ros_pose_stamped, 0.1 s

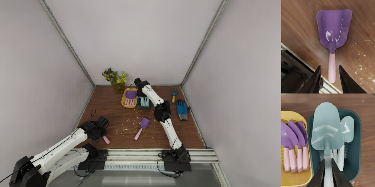R 493 -65 109, 33 -5 -94, -12 -99 1, 18. L 126 276 55, 9 16 -98, 76 -65 -3, 44. Camera -49 -60 800, 64 2 -77, 1 -100 -2
right_pose: {position: {x: 0.4930, y: -0.0651, z: 0.1087}, orientation: {x: 0.984, y: -0.060, z: 0.169, w: 0.015}}
right_gripper: {position: 0.0185}
left_pose: {position: {x: 0.1257, y: 0.2755, z: 0.0546}, orientation: {x: -0.906, y: -0.414, z: -0.075, w: 0.053}}
left_gripper: {position: 0.0442}

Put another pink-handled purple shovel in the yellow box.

right_pose: {position: {x: 0.5022, y: -0.0659, z: 0.0803}, orientation: {x: 0.983, y: -0.063, z: 0.170, w: 0.016}}
right_gripper: {position: 0.0000}
left_pose: {position: {x: 0.1311, y: 0.2716, z: 0.0238}, orientation: {x: -0.910, y: -0.407, z: -0.077, w: 0.038}}
left_gripper: {position: 0.0451}
